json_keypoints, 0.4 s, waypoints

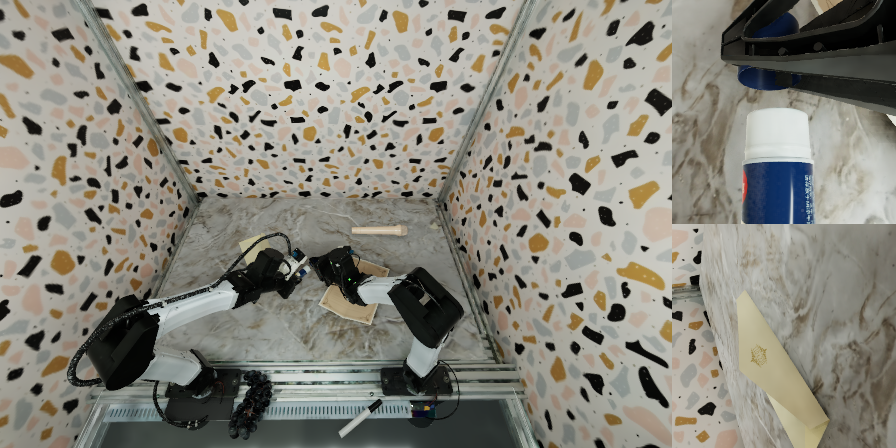R 350 1 97, 63 63 -46, -32 -32 -89, 24. L 289 57 100, 49 -48 -73, -71 -70 -1, 24. Camera -126 -61 883, 64 -2 -77, -1 -100 1
{"right": {"points": [274.6, -75.3, 151.4, 356.8, 7.7, 116.2, 342.5, -6.4, 77.1]}, "left": {"points": [230.3, 114.9, 187.0, 273.2, 41.2, 99.7, 304.6, 72.3, 100.0]}}

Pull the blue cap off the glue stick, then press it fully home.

{"right": {"points": [270.7, -76.6, 153.5, 351.5, 4.7, 114.3, 340.8, -5.7, 84.8]}, "left": {"points": [230.2, 115.0, 187.3, 277.1, 45.0, 100.2, 300.8, 68.5, 100.5]}}
